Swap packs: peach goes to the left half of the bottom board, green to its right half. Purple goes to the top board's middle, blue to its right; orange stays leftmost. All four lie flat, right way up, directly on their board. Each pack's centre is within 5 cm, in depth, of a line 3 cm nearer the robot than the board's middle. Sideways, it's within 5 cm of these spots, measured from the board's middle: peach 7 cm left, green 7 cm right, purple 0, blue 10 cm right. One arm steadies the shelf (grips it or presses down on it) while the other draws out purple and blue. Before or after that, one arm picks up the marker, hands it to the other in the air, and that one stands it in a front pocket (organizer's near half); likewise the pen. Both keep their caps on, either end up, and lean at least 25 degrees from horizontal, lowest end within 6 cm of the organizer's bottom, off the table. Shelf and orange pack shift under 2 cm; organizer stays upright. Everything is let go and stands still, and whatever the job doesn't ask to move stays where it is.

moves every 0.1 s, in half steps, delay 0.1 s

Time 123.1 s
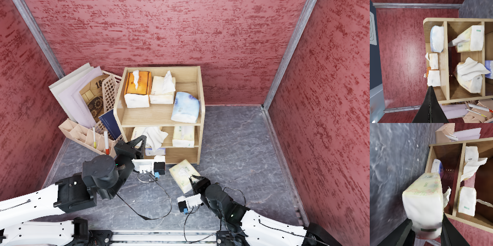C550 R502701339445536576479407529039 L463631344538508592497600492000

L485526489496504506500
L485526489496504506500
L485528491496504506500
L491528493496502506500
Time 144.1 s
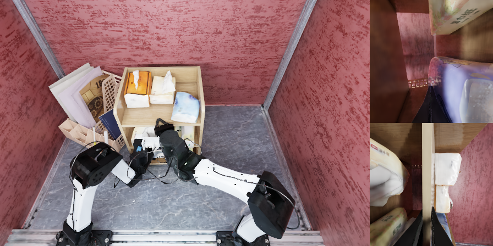C550 R472648376464508593497400508014 L459709398524517596496599484000

L502548484481504506500
L502546484483504507500
L503542486483504507500
L501540487486504508500
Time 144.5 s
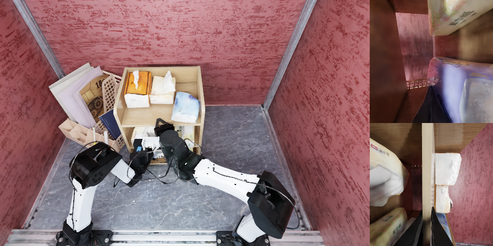C550 R472648376464508593497400508014 L459710398525518595497598482000

L501536487488504507500
L501534487488502507500
L499532487490502506500
L497530488492502506500
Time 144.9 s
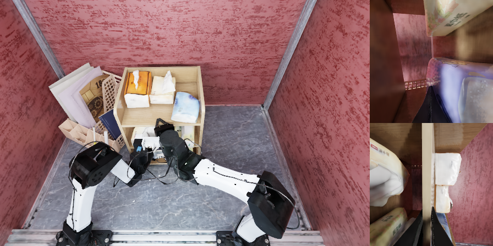C550 R472648376464508593497400508014 L459711398525520595496598480000

L498528490492500508500
L499528487492502508500
L498528490492502508500
L496528491492500508500
L496528491492500506500
L496528491492500506500
L496528491492500508500
L496526491492500508500
L496526491492500508500
L496526491492500508500
L496526469486500508500
L498524447482500509500
L497524425479500511500
L499522418479500511500
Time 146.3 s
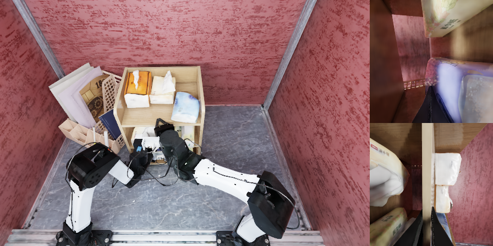C550 R472648376464508593497400508014 L459711394526524594495597476000

L498522421480498510500
L494520422482496509500
L494518427485496511500
L493516430487496510500
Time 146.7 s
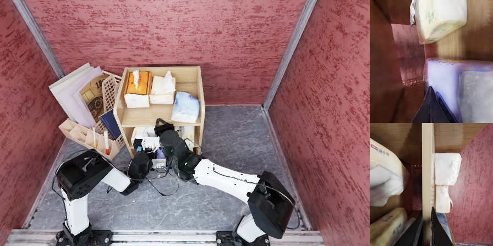C550 R472648376464508593497400508014 L460712382527532591493595469000

L491516452490496508500
L489514472494496507500
L488500487497496508500
L488484492497496508500
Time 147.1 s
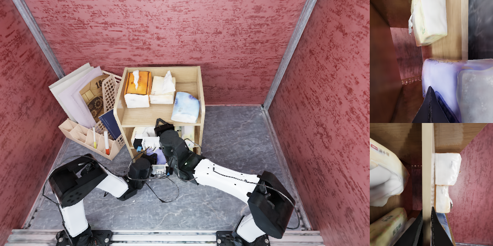C550 R472648376464508593497400508014 L461712376526536589492593465000

L490464491499496507500
L491448495500496506500
L496438500505496502500
L500430506509496496500
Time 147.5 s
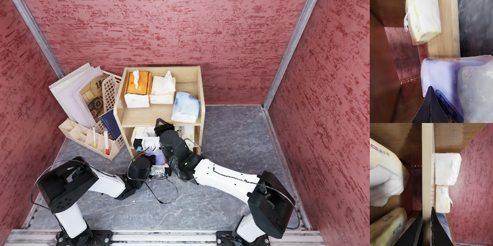C550 R472648376464508593497400508014 L459712373524543587487590459000

L508432514514498492500
L514432518517498489500
L516432524521496487500
L516430524523496486500
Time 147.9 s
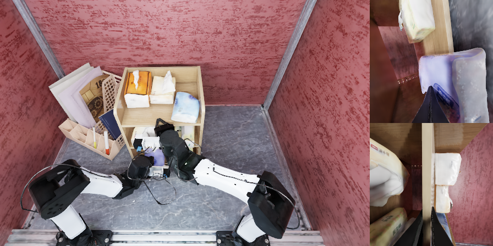C550 R472648376464508593497400508014 L457712372522548585483588455000

L516430524523496486500
L518430523522498485500
L518430523522498485500
L515436522520498485500
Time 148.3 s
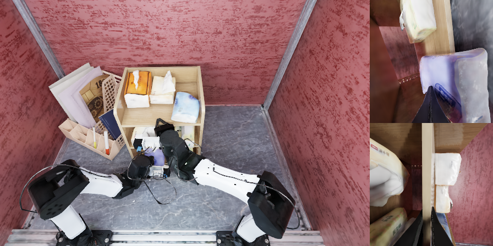C550 R472648376464508593497400508014 L458710372523547585484588456000

L514450518517498489500
L510466513512498493500
L506480508509500496500
L502488504506500498500
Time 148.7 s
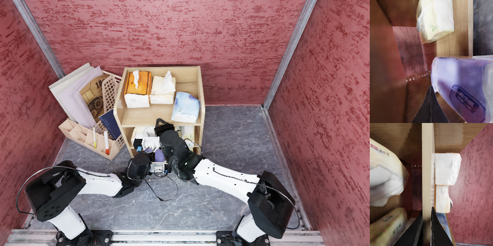C550 R472648376464508593497400508014 L459704374524540588488591461000

L501496502
hold
L499504498
L499506498
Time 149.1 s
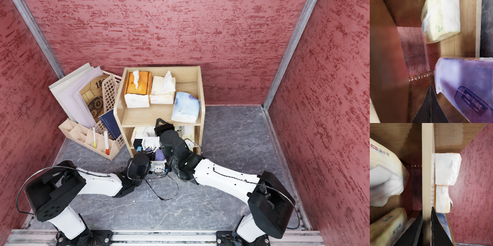C550 R472648376464508593497400508014 L460702375524538589489593464000

L497506499
L499506498
L499506498
L499506498
L499506498
L497506499
L492504471500500500500
L488502444504498498500
L482500419506496498500
L480490415510492494500
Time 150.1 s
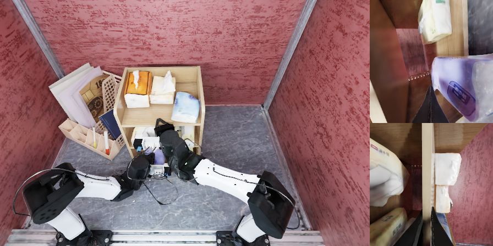C550 R472648376464508593497400508014 L459704369525538589487592464000

L479484444510490492500
L476484447510488492500
L474486442509486490500
L474498442510488492516
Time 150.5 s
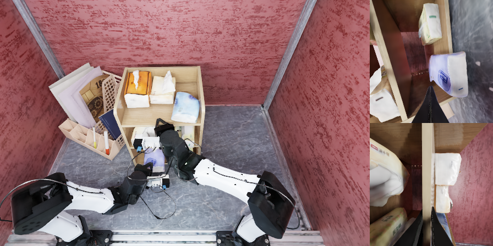C550 R472648376464508593497400508014 L458702357525534591487594468000

L476512453508488492516
L475522482506486493526
L482526499506488493517
L488528507504492494525
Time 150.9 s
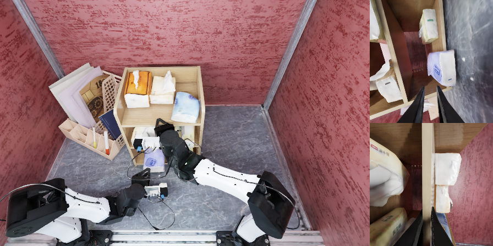C550 R472648376464508593497400508014 L456704350523531592489595471027

L492526508503494492516
L495520509505496491524
L497520508505496491516
L494514507504496494508
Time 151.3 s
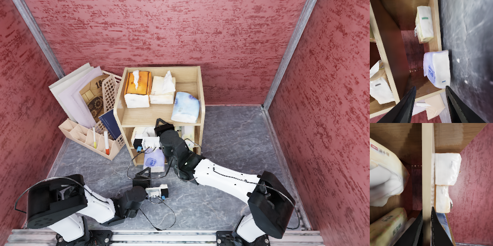C550 R472648376464508593497400508014 L456709350522530593490595472059

L492512508505496496517
L492510508505496496517
L490518508502496499508
L488514507
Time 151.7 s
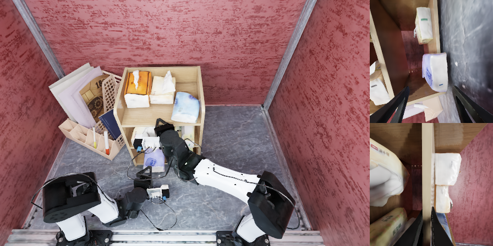C550 R472648376464508593497400508014 L457712351523528593492596473080

L488514507502496499513
L488518507502498499513
L488522507501498502507
L489514505
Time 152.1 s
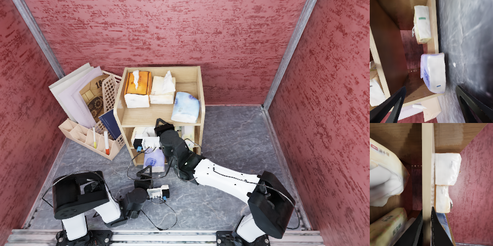C550 R472648376464508593497400508014 L457713352523527594493596474092

L493506503
L492504501
L492508501
L490510502
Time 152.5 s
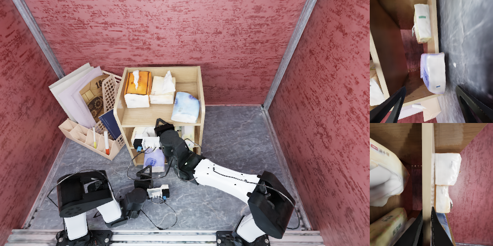C550 R472648376464508593497400508014 L457713352523526594494597475092

L490510502
L492510501
L496508500
L497504499
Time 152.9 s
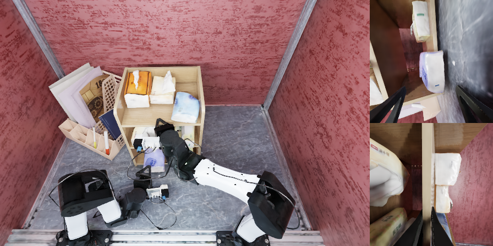C550 R472648376464508593497400508014 L456714352522526594493596474092

hold
hold
hold
hold
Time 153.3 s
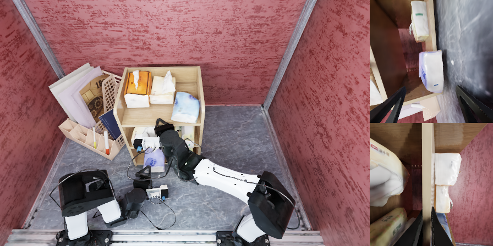C550 R472648376464508593497400508014 L456715352522527594493596474092

R499502498499500498504 L508502514
L514506529
L524508542
L531504548
L526502548
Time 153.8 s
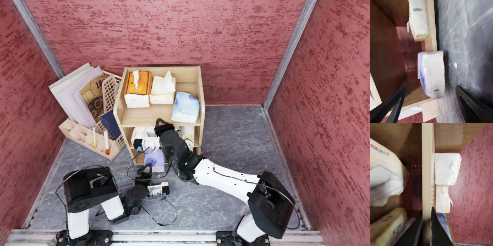C550 R472648376464508593497400508014 L456716357520527594493596474092

L519502546503504501500
L513500547
L510500546
L510502530
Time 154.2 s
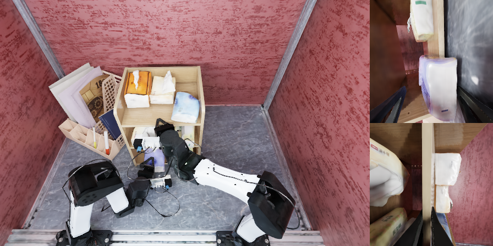C550 R472648376464508593497400508014 L458715365520525595495597476092

L512502514
L514502503501506502494
L511502500500504500494
L509502501500502500488
